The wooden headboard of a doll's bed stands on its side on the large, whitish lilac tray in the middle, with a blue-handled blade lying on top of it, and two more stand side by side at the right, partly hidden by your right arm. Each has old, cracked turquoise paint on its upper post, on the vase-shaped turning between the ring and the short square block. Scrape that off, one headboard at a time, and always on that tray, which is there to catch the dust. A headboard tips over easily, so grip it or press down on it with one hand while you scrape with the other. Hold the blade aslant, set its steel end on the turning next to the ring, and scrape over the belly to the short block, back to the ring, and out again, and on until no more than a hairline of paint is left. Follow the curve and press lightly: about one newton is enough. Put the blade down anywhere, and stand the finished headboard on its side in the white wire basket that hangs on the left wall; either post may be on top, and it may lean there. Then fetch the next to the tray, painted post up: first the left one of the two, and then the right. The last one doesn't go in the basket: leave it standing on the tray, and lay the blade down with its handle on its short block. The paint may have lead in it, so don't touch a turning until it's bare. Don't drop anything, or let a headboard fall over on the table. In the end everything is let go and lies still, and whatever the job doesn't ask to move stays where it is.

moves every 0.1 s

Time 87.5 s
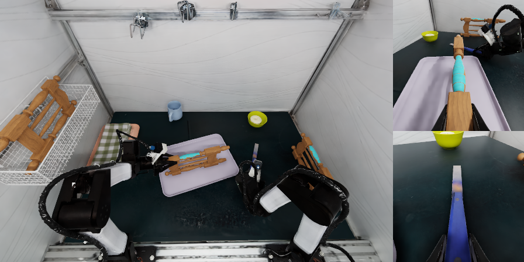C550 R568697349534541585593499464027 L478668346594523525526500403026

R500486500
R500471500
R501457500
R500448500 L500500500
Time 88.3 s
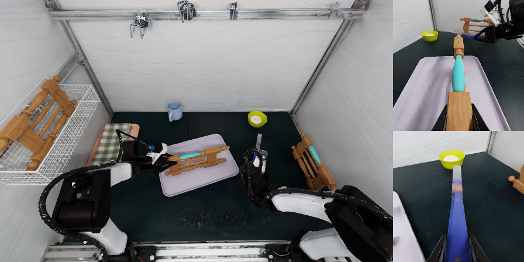C550 R568677350533541585593501464027 L478668346594523525526500403026

R502459496497498497500 L500502500
R501463498
R500464497498495498500
R500466496496492496500
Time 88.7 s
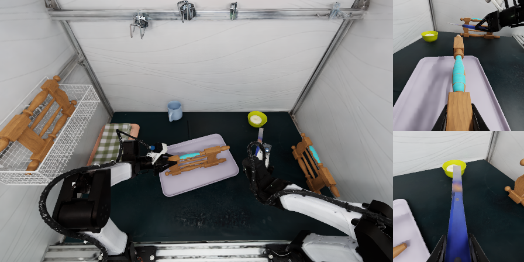C550 R567665350531541586594500467027 L478668346594523525525500403026

R498459497496489497500
R494457499497483498500
R490464498497478497500
R488480497495473496500
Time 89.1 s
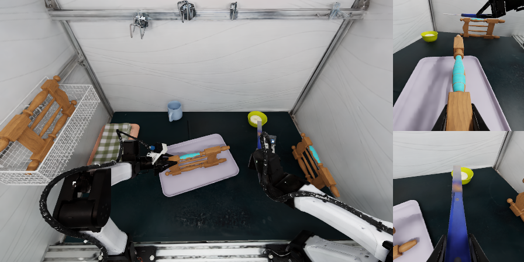C550 R567654350519542589598498480027 L478669346594523524525500403026

R484488498495471496500
R481490499496469497500
R479489499497468498500
R477487498498467498500
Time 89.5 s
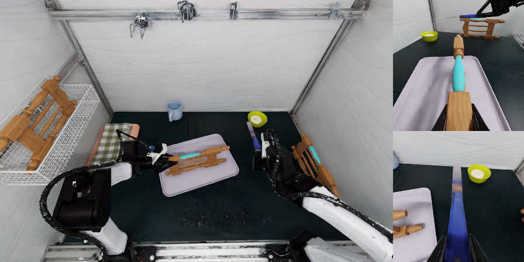C550 R565654351498549587600494505027 L478669346594523524525500403026

R476484498499467499500
R475481497500466500500
R475480497501466501500
R475481496501466500500
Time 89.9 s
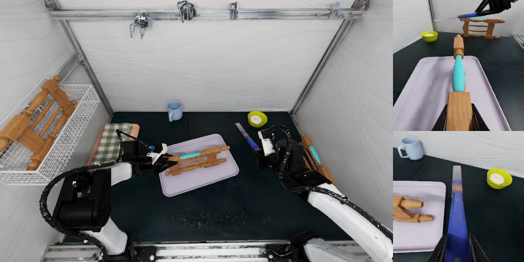C550 R561652351476552582595493532027 L478669346594523524525500403026

R474484495500465500500
R474486495499465500500
R475488494498466500500
R475488492498466500500
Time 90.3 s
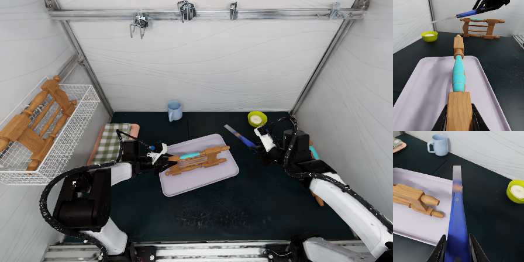C550 R557650352455555570582494557027 L478669346594523524525500403026

R476487491499466500500
R477488489499466500500
R479489488498466501500
R479489487497466501500
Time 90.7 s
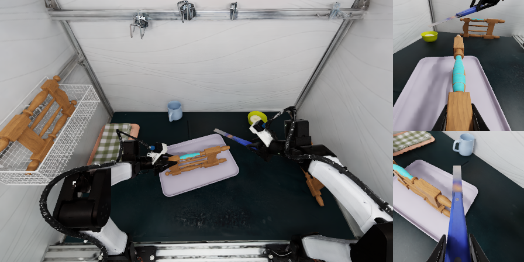C550 R553648353439558554563494578027 L478669346594523524525500403026

R480490486497466501500
R480490484496466501500
R481491482496466502500
R481490481494468500500
